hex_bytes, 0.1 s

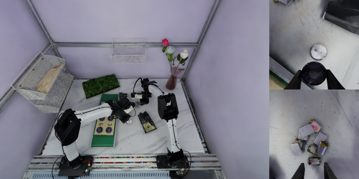R 62 869 569, -29 96 1, 7 1 100, 33. L -66 819 402, 22 96 20, 68 0 -74, 42. Camera 897, 0 77 63, 100 0 0

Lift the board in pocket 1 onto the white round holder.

7FE807810800800800A587FB81B80F8017FC8149CF
